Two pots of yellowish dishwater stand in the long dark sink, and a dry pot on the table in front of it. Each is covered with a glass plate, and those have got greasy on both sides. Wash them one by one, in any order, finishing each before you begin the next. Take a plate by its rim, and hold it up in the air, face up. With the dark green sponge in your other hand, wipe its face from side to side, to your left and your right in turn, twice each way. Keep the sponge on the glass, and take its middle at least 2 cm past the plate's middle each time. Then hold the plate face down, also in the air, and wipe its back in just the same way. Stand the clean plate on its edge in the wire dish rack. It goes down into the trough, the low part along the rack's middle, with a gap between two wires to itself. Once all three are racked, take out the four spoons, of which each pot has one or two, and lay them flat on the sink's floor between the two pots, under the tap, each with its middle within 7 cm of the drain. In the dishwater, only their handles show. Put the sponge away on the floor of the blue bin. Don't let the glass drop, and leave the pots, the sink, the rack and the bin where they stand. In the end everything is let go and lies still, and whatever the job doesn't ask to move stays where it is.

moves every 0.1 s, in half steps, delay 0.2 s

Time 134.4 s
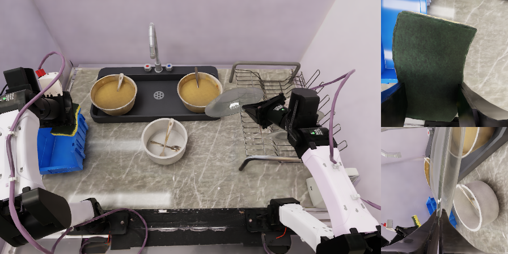C558 R551649366464547581530587462004 L401662355490585552599502516053

R568474526477522491497 L437566510489494493490
R557478521483520492497 L448560506489494495490
R559482519481520490497 L450564506487494494490
R559484517479522491497 L450564506485492494490
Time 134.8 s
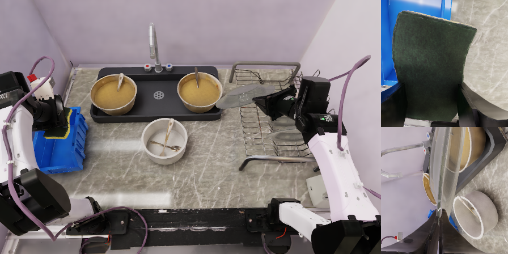C558 R559646372474554580528583453004 L391669355488587547598502521053

R567480522475524491497 L436570504481486494490
R559484517481520490497 L446558503483488496490
R564484516477524491497 L466532504492494501490
R569486518472526489497 L483504508
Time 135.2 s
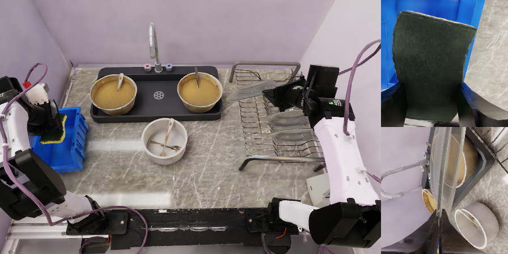C558 R568644377485561578525579444004 L383679355489592538596500528053

R567486520471526490497 L489494509504502503490
R578488525470530488497 L493494509
R583496518464534488497 L493494509
R569500506467530490497 L493494507
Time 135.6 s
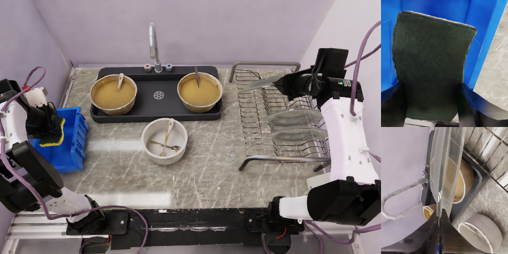C558 R577641384496567574522573435004 L381682355489593535595500530053

R569506504462532489497 L495496507
R568514496456536487497 L497500504
R551512488463528490497
R552522483458530489497
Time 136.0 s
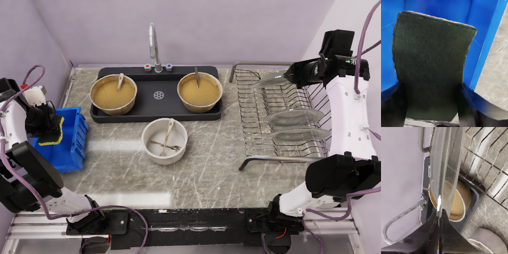C558 R587639391510575566516564425004 L380681356488592536595501530053

R551532470454530489497
R546526466456528489497
R536534467463522490497
R525540457465518492497
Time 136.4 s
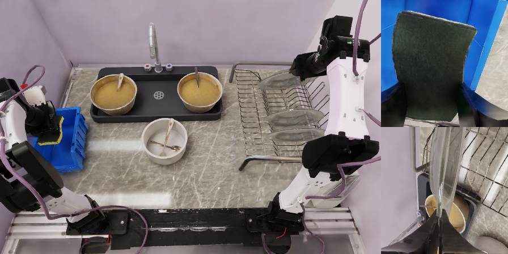C558 R593640396520581555510554416004 L380681356487592537596501529053

R519536455469514494497
R517528460473510493497
R516524466477510495497
R514522468479508495497
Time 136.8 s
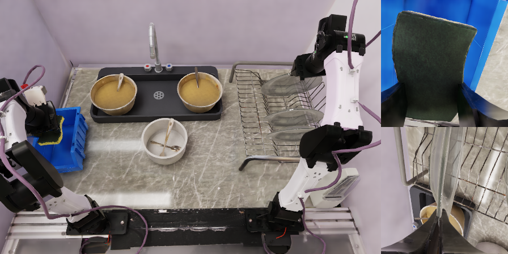C558 R596645396524586545505546411004 L380681356488592537596501529053

R514522468479508495497
R514522468477508493497
R514520466479508495497
R512516466479506495497
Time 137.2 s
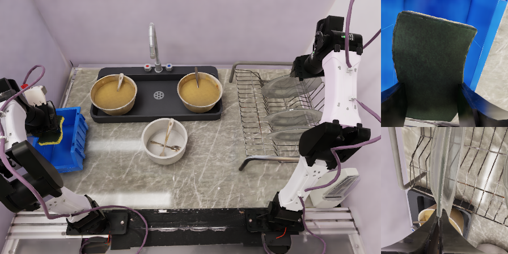C558 R597647397525587543504544410004 L380681356488592537596501529053

R511510462481506494497
R509506461481506494497
R509506461481506494497
R509506461481506494497
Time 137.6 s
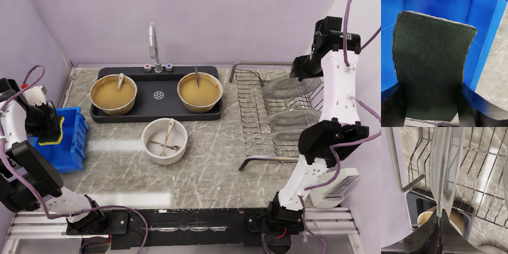C558 R597649398526587542503542410004 L380681356488592537596501529053

R509508461483504496497
R506512463484502498497
R500514468486502500497
R499510474488500499497
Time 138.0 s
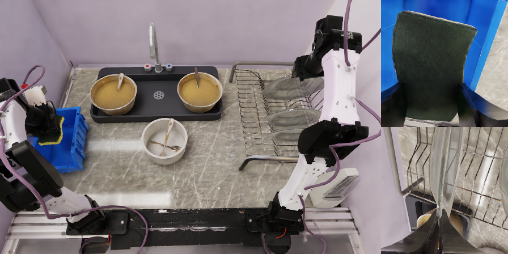C558 R598648396529587540503541409004 L380681356488592537596501529053

R498506482492500501497
R499504488
R497502494
hold
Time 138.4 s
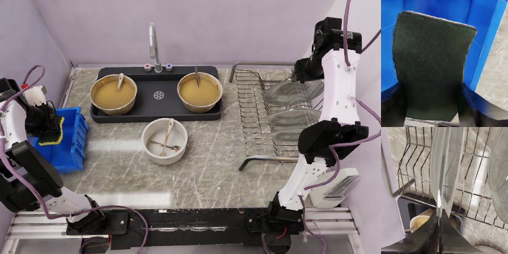C558 R599650393529589535502536407004 L380681356488592537596501529053

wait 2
R500510504 L498528498498510500490
R505520505 L496556497496522500490
R505524505 L496586497496522500490
R505518505508500499497 L501610494494516499490
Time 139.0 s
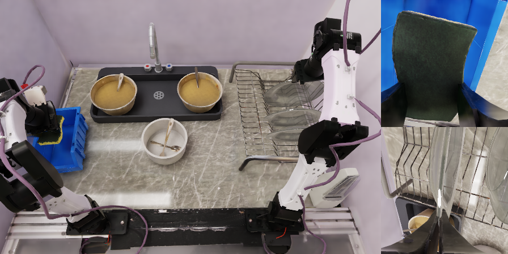C558 R598651393529590533502534406004 L380682356488592537596501528053

R507504505512500499497 L504602498496510499490
R504498501516500498497 L502588504500506500490
R504494500516498498497 L499574506504506501490
R504496500516498498497 L500566504
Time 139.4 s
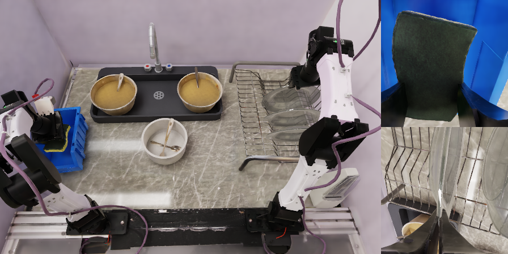C558 R599658393529591531502532405004 L380696355492593535598501521053

R504500500516498500497 L502560502
R504502500516498500497 L502550500
R504502500514498500497 L504544498
R502496502512498501497 L505534495
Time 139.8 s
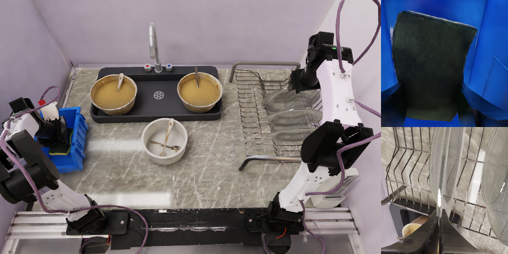C558 R599660391529589534501536407004 L379704356491593536598501520053

R500494502512496501497 L507532493
R500496502512496501497 L509532491
R498496500512496501497 L511536489
R498496500512496501497 L512538486
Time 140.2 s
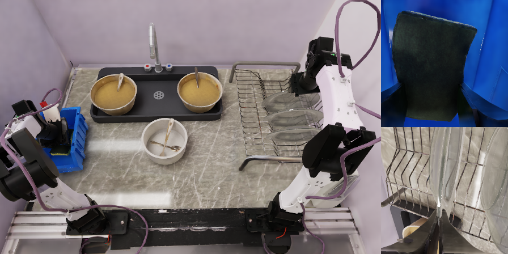C558 R599662391530588537501538408004 L378707357490592538598502520053

R500500500512496501497 L512538486
R500500502510496501497 L511532489
R500498504508496501497 L511524489
R501496506504496501497 L511520489
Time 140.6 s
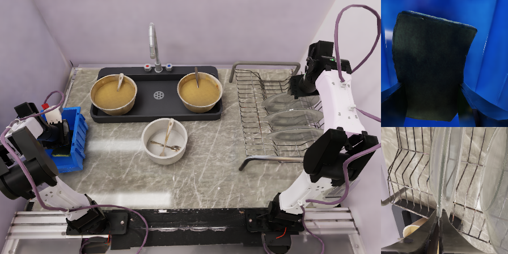C558 R599663390530586540501542409004 L378710357490592538598502520053

R501496506 L512518486
R501496506 L512518484
R501496506 L514518484496502497490
R501496506 L512516486496500497490
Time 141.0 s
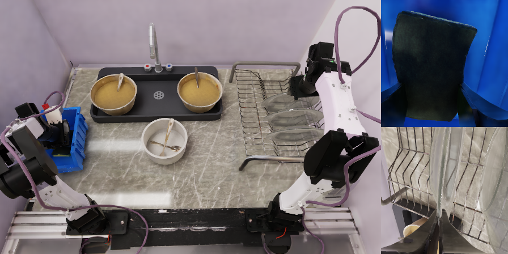C558 R599663389530586541502543410004 L378711357490592538598502520053

R499496506 L507508491
R499496504
R499498504
R499498504
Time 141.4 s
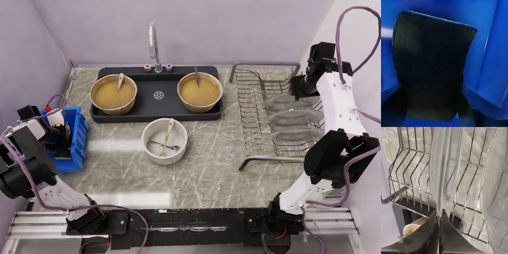C558 R599663390529586542502543410004 L380713355492593536598501520053

R499498504
R499496504
R499498504
R499498504502502502529 L500498502500500500515
R499498504502502502529 L500498502500500500515
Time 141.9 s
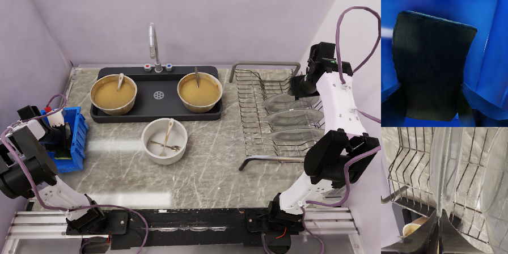C558 R599663390529586542503543410004 L380713355492593536598501520053

R498500500502500500525 L500500500500500500514
R496514486492500503500
R496522482488500503500
R496526482486500504500
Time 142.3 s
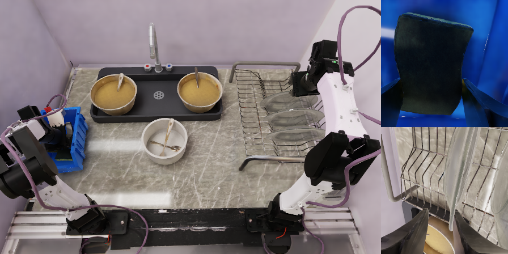C558 R600659392530582548503549413032 L380713355492593536598501520067

R496526482486500504500
R488500471486500502500 L500470502
R481472462490500501500 L500440500
R470442451492500501500 L500396502
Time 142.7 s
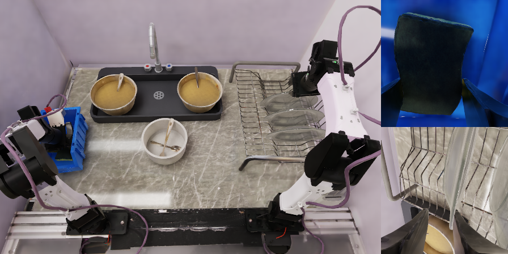C558 R599660391529583547503548412032 L380713355492593536598501520067

R463408448498500498500 L497356506
R445416446497494494500 L499348506
R434440442493490491500 L508364497
R432476438484488488500 L518388486495502495500
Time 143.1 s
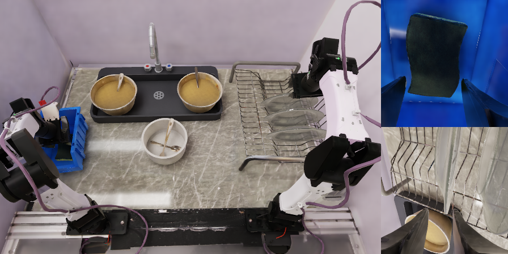C558 R596655386528586542502543410032 L378701357491592537598502519067

R454492455484492488500 L520426481493500493500
R456496457484492488476 L530434500501504492500
R452494456486490486476 L541438519511506489500
R438494451486486484483 L549430540519508488500
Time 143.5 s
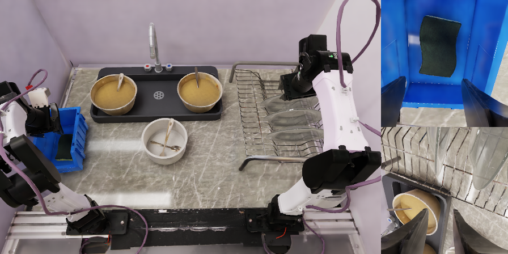C558 R584651378526588540511538408029 L378686358491592538598502519067

R448490458490488485500 L543434541521506491500
R450492456492488487500 L547446551525508489500
R454496453492490487500 L551458554527508489500
R446502450492486485500 L555462570533510488500
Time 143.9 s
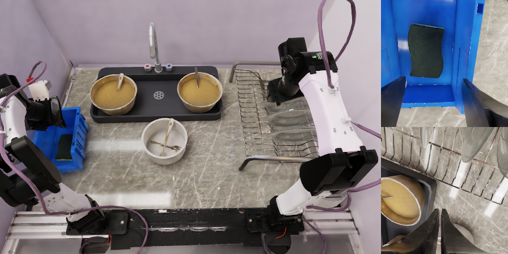C558 R572652373525590535521531407007 L383680362497590544599496515067

R452506456492488487500 L544462565531508490500
R452516456494486487500 L547468571533508492473
R454522455496486486500 L547476575533508492473
R446524452498484486500 L557480584535512492480
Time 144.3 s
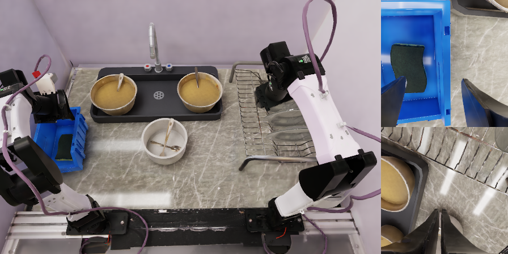C558 R562652367524590536531528409007 L389677370504585553599489510063

R453516465503486488500 L549480573532510494500
R452516470507486489500 L548482577532510496500
R452520474511486489500 L546490581532510498500
R442526471513482488500 L553494590532512498500
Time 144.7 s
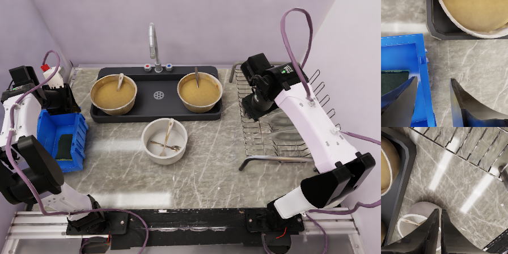C558 R552656360523591536541524412007 L397676380510577563599485503040

R451518480513484490500 L544496577528510499500
R450518484515484492500 L542500581526508501500
R450522486519484492500 L542502581529508503500
R441528479521482491500 L550502593531508504500
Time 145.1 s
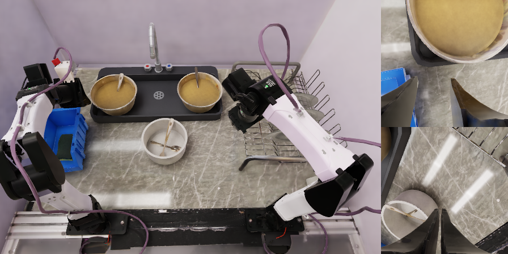C558 R542660353521589540551525418007 L404676390514569571599485495040

R447520482519484492500 L542502577527506505500
R448518488523484493500 L536502580527504507500
R446520490526486495500 L532500583529502508500
R440528483529482492500 L538502592531504510500
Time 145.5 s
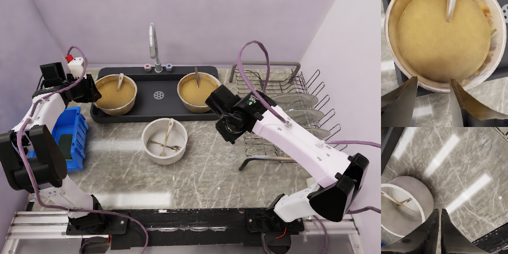C558 R532665348517587546561528426007 L411679400518562576598487487040

R446520488526484495500 L536502578527502509500
R447518492528484495500 L536500578528502511500
R445520497530486494500 L534494582529500510500
R438526489531482492500 L540494592534502512500
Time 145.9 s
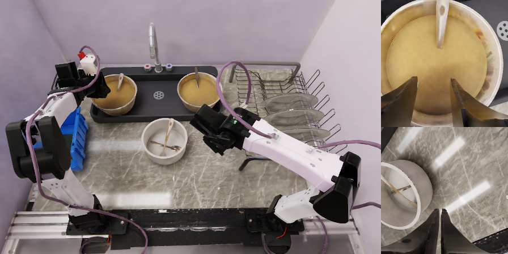C558 R522670342512583555570532436007 L418681410520555581598492482040

R446524490527484493500 L532492581529500510500
R443528493527484491500 L516476561525498507500
R439532497529484488500 L499454544523496507500
R431538492531480486500 L492444537523494505500
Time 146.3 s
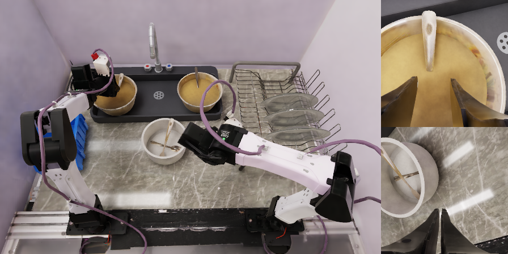C558 R513673338506577563576538447007 L424688418521550584597497478040

R447530494525484487500 L494450531519496504500
R445530497527484487500 L493456527517496504500
R444528501531482486500 L495460525515496504500
R435534496532478482500 L495464523512496503500
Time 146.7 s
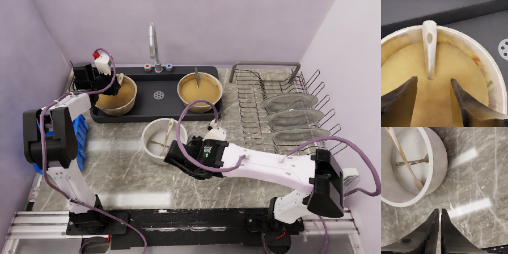C558 R503678334501572570582539459007 L424686420520547586598499478040

R424542491533474476500 L498476514508498503500
R420540492535472474500 L501490506
R430530501533476476500
R422520508535476474500 L504504498
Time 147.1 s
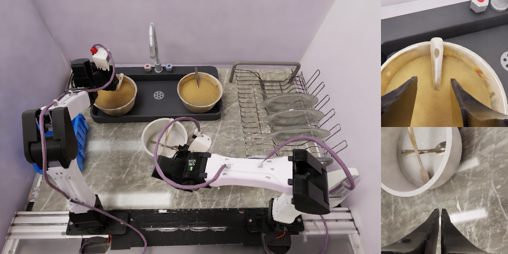C558 R493685331497565576589537472007 L423681423518542589598501480040

R411510515535474474500 L504504498
R424498517532478478500 L504504498
R426506517531476470500 L502504498
R428508519532476464500 L502504498
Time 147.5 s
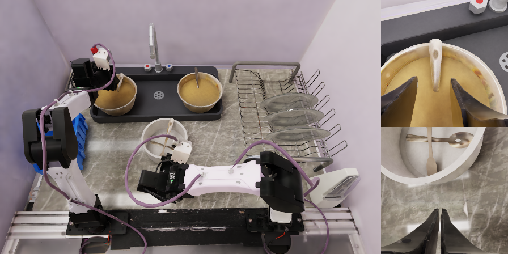C558 R482693329494558581595527487007 L424681424518541589598502479040

R423520526534476462500 L500504498
R431538529532478462500 L500504498
R462548535525484471500 L500504498
R481542539520490483500 L500504498
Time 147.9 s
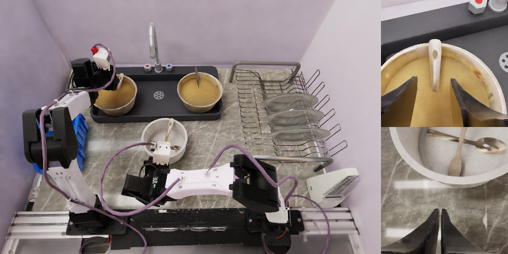C558 R471698330492552585599514501007 L424681424518541589598502479040

R490524535517496494500 L500504498
R503512540516500496500 L500504498
R512508547515502494500 L500504498
R513506539513502492500
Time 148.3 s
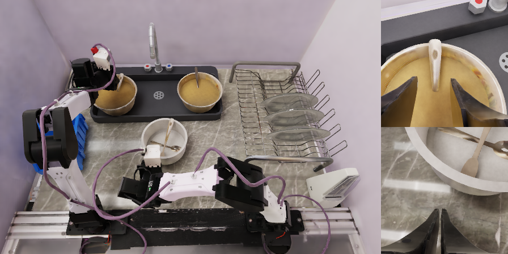C558 R467705332489549587599507509007 L424681424518541589598502479040

R515504536511502493500 L500504498
R512498533511502493500 L500504498
R514498531511502493500
R513498527509502493500
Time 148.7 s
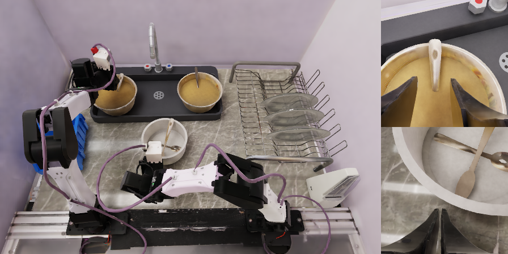C558 R468706337489547587599507509007 L424681424518542589598502479040

R513496525509502495500
R513496525507502495500
R516496528507504495500
R516494532507504495500
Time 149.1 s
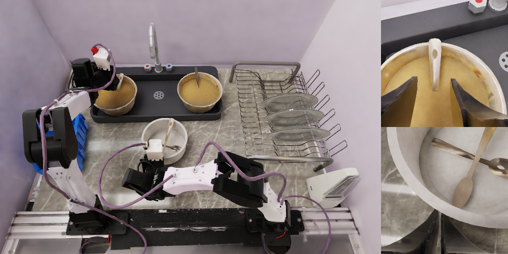C558 R469706339489547588599506510007 L424681423518542589598501479040

R516492530507504495500
R515494524507504495500
R514492518507504495500
R512492515505502495500
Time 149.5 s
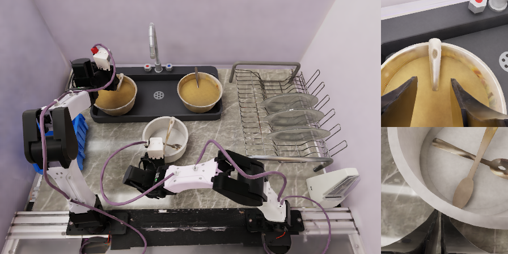C558 R469706341489546588599506509007 L424681423518542589598501479040

R512492513505502495500
R512492513505504495500
R512492513506504497500
R509492511506504497500
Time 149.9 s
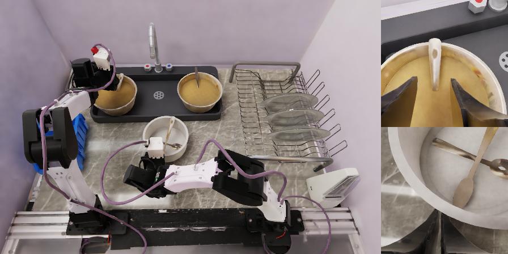C558 R469707342489546588599505510007 L424681423518542589598501479040

R509492509506504497500
R507492507506502499500
R504492503
R502492502
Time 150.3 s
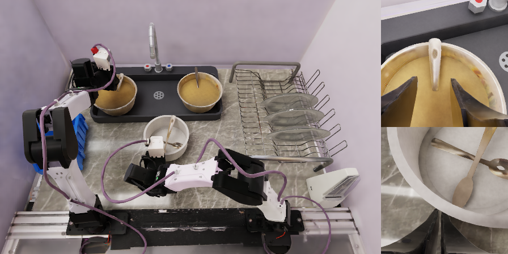C558 R470707343490546588600504509007 L424681423518542589598501479040

R500492502
R498492500
R498492500
R496492500
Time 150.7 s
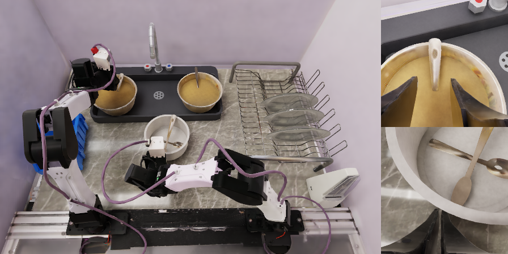C558 R471707343491544589600502509007 L424681423518542589598501479040

R496494500
R496498499
hold
hold
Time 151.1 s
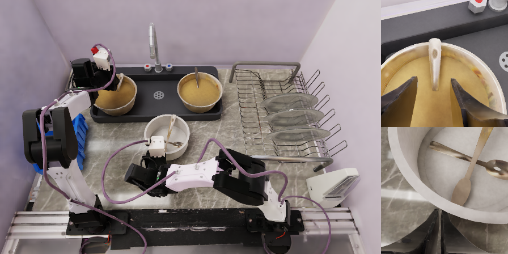C558 R471706343491543590600503509007 L424681423518542589598501479040

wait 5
L500522504510500497506
L501544508517500494506
L501542510518500496505
L502538520519500494500
L503512526526502495500
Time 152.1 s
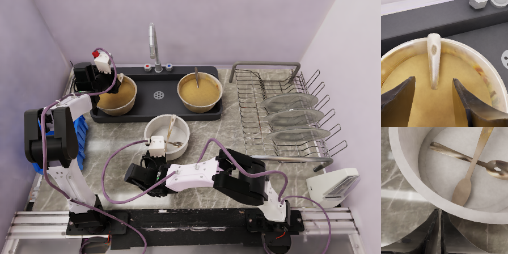C558 R471705343491543590600503508007 L424687422518541589598501479045

L501494528528502495500
L505498524522502495500
L507498523516502496500
L509496521514502496500
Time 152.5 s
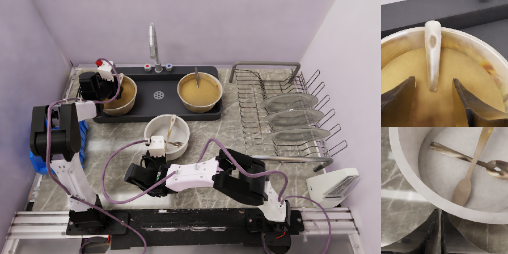C558 R471705343491543590600503508007 L424694424518536591598502480045

L504494516509502495500
L504494516509502495500
L506494517509502495500
L506494519510502497500
